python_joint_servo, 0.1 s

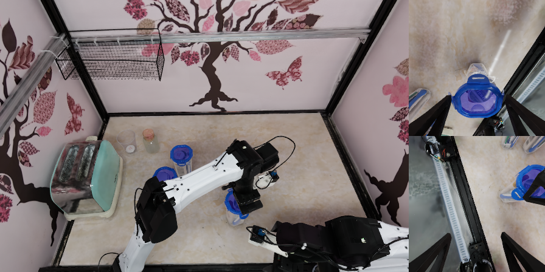R joints 85 47 52 -66 6 11, 35 -109 188, 14 47 -87, 95 -30 -1, 83. L joints -59 121 118 -83 2 12, 208 -59 157, 1 -7 -100, -95 -32 1, 91. Camera -125 51 882, 64 1 -77, -1 -100 -2
right.servo_j([1.484, 0.828, 0.908, -1.146, 0.106, 0.187])
right.gripper.move(0.083)
left.servo_j([-1.032, 2.110, 2.052, -1.446, 0.032, 0.202])
left.gripper.move(0.091)

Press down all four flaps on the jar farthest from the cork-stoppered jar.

right.gripper.move(0.082)
left.servo_j([-1.033, 2.088, 2.041, -1.439, 0.025, 0.196])
left.gripper.move(0.092)
